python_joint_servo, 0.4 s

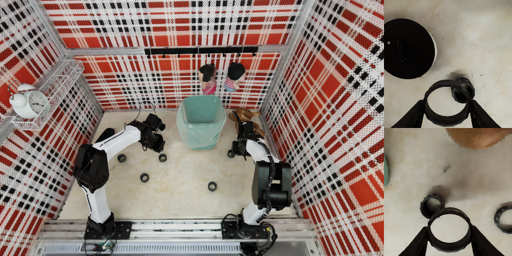R joints -4 93 62 -38 0 3, 361 -331 80, 35 -3 -94, -12 -99 -1, 55. L joints -26 111 88 -53 0 0, 386 119 86, 22 -11 -97, -43 -90 0, 55. Camera -129 -86 890, 63 1 -78, 0 -100 -2
right.servo_j([-0.065, 1.615, 1.083, -0.668, -0.001, 0.046])
right.gripper.move(0.055)
left.servo_j([-0.451, 1.942, 1.543, -0.920, 0.001, -0.006])
left.gripper.move(0.055)

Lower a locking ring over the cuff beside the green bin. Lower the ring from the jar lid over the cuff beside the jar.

right.servo_j([-0.003, 1.679, 1.135, -0.654, -0.006, 0.007])
right.gripper.move(0.014)
left.servo_j([-0.506, 1.823, 1.351, -0.762, -0.008, -0.013])
left.gripper.move(0.014)
